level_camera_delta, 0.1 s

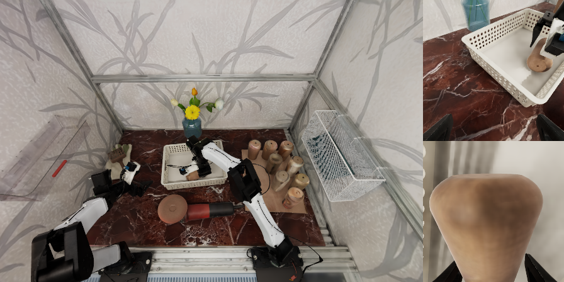R -66 838 495, -11 99 9, -40 -13 91, 68. L -334 751 408, 53 48 70, 80 -1 -59, 95. Camera 878, -1 76 65, 100 1 0

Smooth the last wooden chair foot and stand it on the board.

R501508497498499500499 L500500500500500500501
